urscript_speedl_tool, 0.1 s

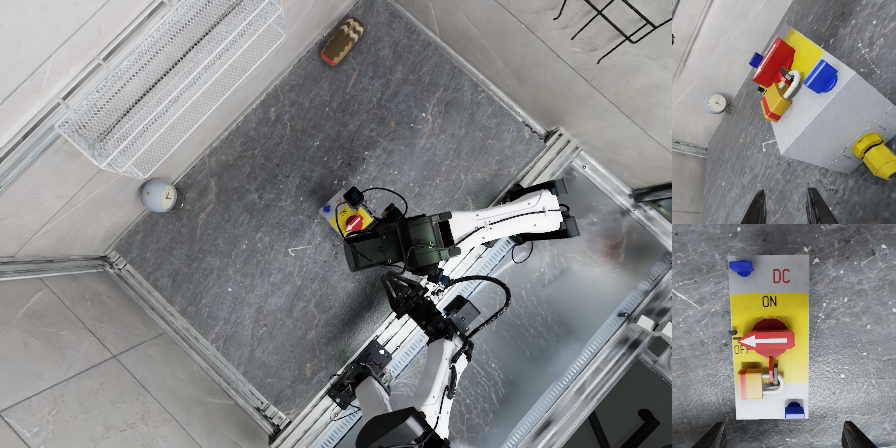R 83 706 42, -18 96 21, 74 0 68, 66. L 130 802 -77, -66 28 70, 58 78 24, 24. Camera 928, 0 100 7, 100 0 0

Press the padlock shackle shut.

speedl(in_tool([0.000, 0.000, 0.000, 0.00, 0.00, 0.00]), a=5) # right
rq_move(80) # right
speedl(in_tool([0.000, 0.000, 0.000, 0.00, 0.00, 0.00]), a=5) # left
rq_move(192) # left
